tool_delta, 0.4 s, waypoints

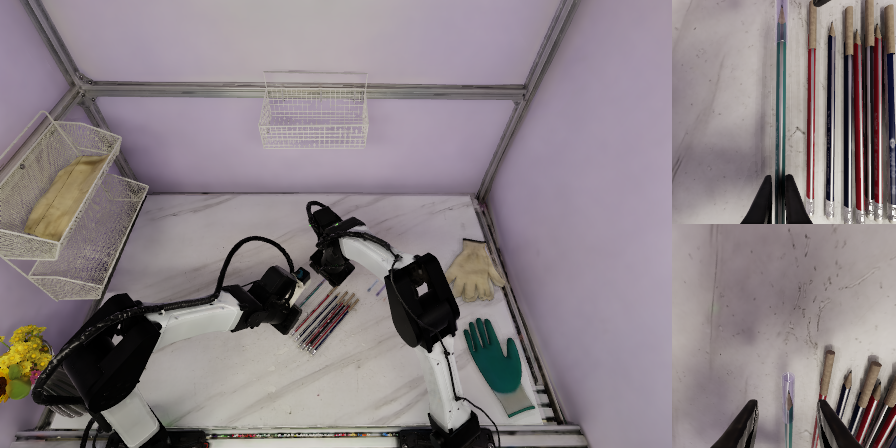R -14 851 512, -18 97 15, 75 24 -61, 41. L -101 864 410, 29 88 37, 78 0 -63, 6. Camera 906, 1 78 63, 100 -1 0

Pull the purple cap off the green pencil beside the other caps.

R500507516496499500493 L502502499500501499494
